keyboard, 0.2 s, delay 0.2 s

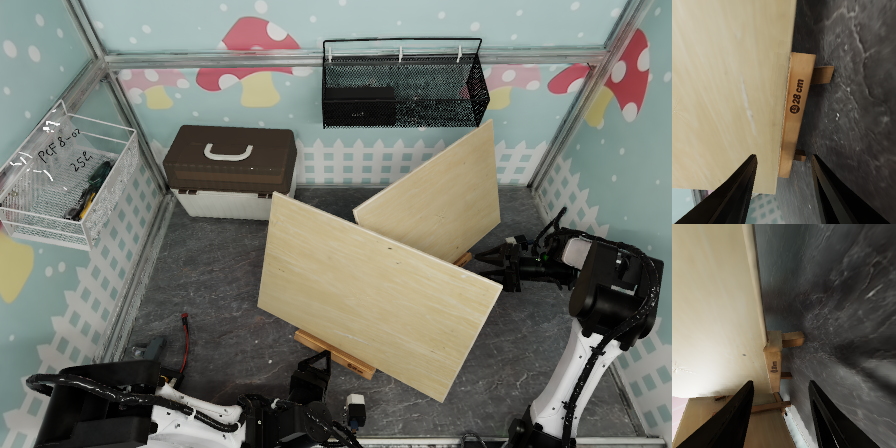R 369 816 537, -81 45 36, 34 88 -33, 57. L -22 803 283, 37 40 84, -12 92 -38, 57. Camera 880, 0 77 64, 100 0 0

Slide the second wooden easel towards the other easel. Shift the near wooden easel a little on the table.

R> x1 L> d3 f2 s2 e1 j1 x1
